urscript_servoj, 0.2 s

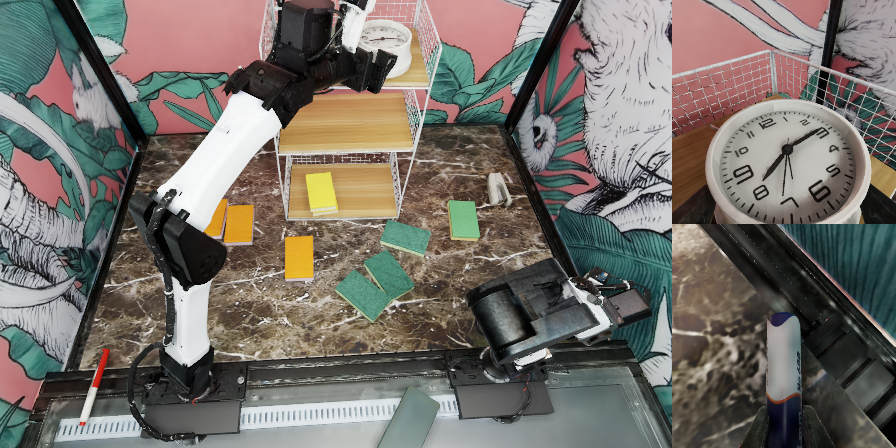R joints -77 59 13 -16 -19 -32, 102 -492 17, 42 -37 -83, -65 -76 0, 20. L joints -38 113 132 -31 4 2, 443 -62 451, 71 -66 -24, -68 -73 0, 89. Camera -190 38 838, 57 -4 -82, -6 -100 0
servoj([-1.3458, 1.0369, 0.2211, -0.2724, -0.3311, -0.5593]) # right
rq_move(199) # right
servoj([-0.6553, 1.9790, 2.2957, -0.5482, 0.0644, 0.0271]) # left
rq_move(10) # left

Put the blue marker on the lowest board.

servoj([-1.3458, 1.0394, 0.2211, -0.2700, -0.3318, -0.5593]) # right
rq_move(255) # right
servoj([-0.6553, 1.9815, 2.3051, -0.5517, 0.0644, 0.0271]) # left
rq_move(0) # left
